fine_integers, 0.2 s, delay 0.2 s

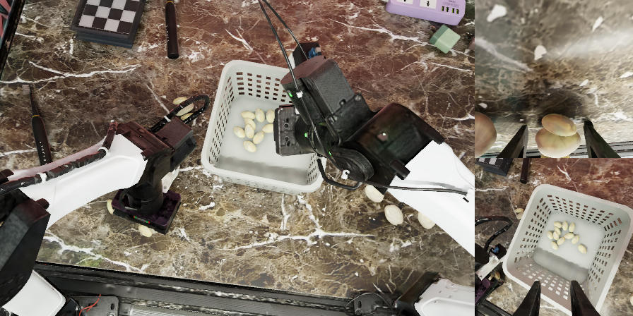R 278 -84 215, 48 29 -83, 18 -96 -23, 29. L 164 158 21, -25 10 -96, -36 -93 0, 54. Camera -10 -7 883, 33 0 -94, -1 -100 -1
27805,-8369,21479,-27630,-1682,-7480,2904,16416,15822,2116,-30138,5657,4103,5408

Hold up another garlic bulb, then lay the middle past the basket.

27802,-8368,21485,-27654,-1665,-7462,2920,16362,15850,2085,-30138,5657,4106,0
